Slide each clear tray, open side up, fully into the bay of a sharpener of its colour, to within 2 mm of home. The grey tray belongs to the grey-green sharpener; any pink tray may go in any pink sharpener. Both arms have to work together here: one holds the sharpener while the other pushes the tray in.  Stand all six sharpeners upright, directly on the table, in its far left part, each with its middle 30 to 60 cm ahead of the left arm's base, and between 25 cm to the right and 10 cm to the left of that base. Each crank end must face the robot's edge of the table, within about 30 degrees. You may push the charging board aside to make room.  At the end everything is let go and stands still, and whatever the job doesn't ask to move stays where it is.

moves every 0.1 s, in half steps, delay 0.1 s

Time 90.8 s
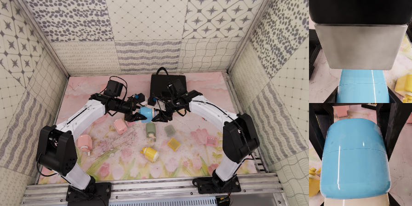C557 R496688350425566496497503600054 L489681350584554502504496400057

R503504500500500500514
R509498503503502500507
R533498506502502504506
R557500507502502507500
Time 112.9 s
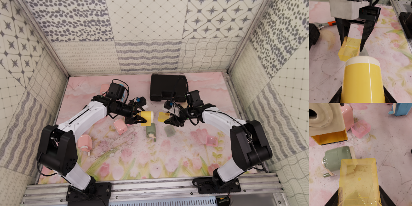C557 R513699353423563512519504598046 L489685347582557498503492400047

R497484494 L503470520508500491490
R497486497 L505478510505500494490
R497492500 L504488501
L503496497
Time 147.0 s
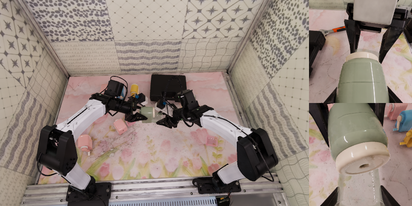C557 R502688347420559512517504598054 L490681350584554500503495400057

R483504498499464501490
R484504493500472503490
R487504493500480503490
R487502496500486503490
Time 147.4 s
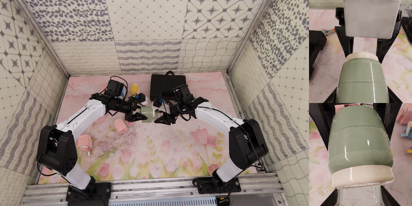C557 R500688349420560501504503600054 L490681350584554501504496400057

R486502500499488501490
R482504502499492501490
R483504501499492501490
R487506499499494501490 L498502496
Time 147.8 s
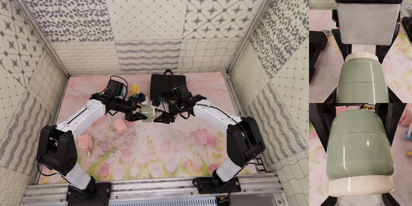C557 R498688349421561499501503600054 L490681351584554502504497400057

R492504500 L498502496
R493506499 L498502496
R493504499 L498502496
R494506500 L498502496
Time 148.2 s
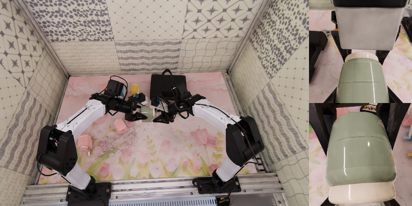C557 R497688349421561498500503600054 L490681351584554502504497400057

R496506499 L500502497
R499504499
hold
hold
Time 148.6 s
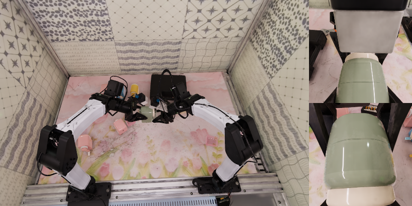C557 R497688349420561497499503600054 L490681350584554501504496400057

hold
hold
R500502500500500500514
R499502501500500500506
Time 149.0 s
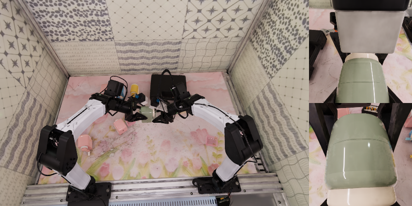C557 R497688349420560496498503600054 L490681350584554501504496400057

R503502500500500500514
R508504500499500499507
R531506502499502499506
R554508501
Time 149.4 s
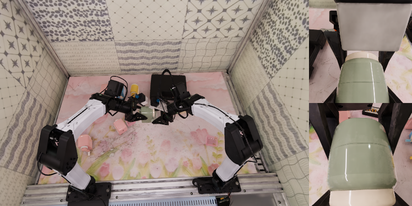C557 R496688349420559496497502600069 L490681350584554501504496400057

R571512501
R578516493
R553506484497498497480
R533500479499496499480
